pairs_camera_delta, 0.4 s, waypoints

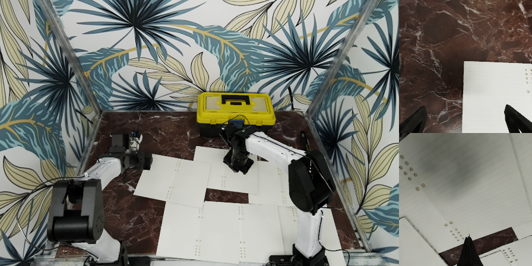R 151 154 931, 1 57 82, 79 50 -35, 0. L -250 112 951, 15 7 99, 98 9 -15, 95. Camera 897, 1 -62 -78

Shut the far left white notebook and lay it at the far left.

R: position x=-121 y=+30 z=+2 rotation rx=-3.8 ry=+5.0 rz=+8.8 | L: position x=+11 y=+46 z=+5 rotation rx=-31.3 ry=+4.6 rz=+10.2
